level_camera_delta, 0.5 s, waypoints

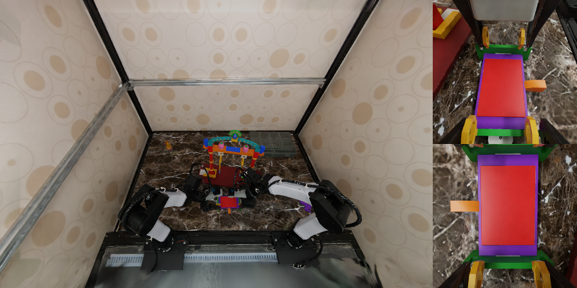R 135 850 318, -40 92 -2, -2 1 100, 68. L 8 848 313, 82 57 2, 4 -3 -100, 68. Camera 897, 0 76 65, 100 0 0

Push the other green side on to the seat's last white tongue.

R508478493497498500500 L481470499501502499501
